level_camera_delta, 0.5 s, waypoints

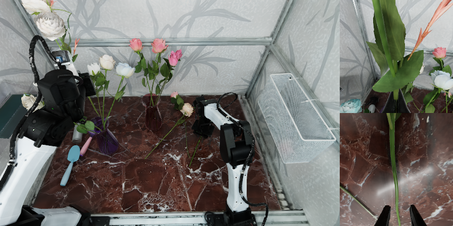R 164 840 515, 1 100 -3, 88 -2 -48, 28. L -304 383 476, -27 11 96, 96 1 27, 3. Camera 882, 0 78 63, 100 0 0

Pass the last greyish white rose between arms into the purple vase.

R499536504501498501499 L473563504498468501497
